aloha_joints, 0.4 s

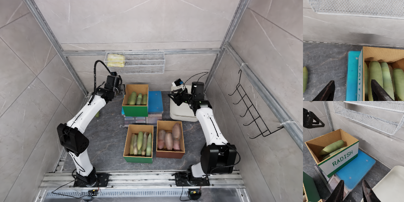R joints 0 86 78 -22 -42 -22, 425 -193 323, 64 67 -37, 72 -69 0, 30. L joints -22 108 108 -40 -17 -18, 510 156 290, 78 0 -62, 5 -100 5, 59. Camera -109 -72 913, 63 1 -78, -1 -100 -2
[-0.375, 1.892, 1.886, -0.704, -0.298, -0.310, 0.63, 0.001, 1.496, 1.361, -0.387, -0.729, -0.377, 0.32]

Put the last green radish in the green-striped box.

[-0.122, 1.815, 1.780, -0.802, -0.107, -0.168, 0.66, 0.001, 1.496, 1.361, -0.387, -0.729, -0.377, 0.32]
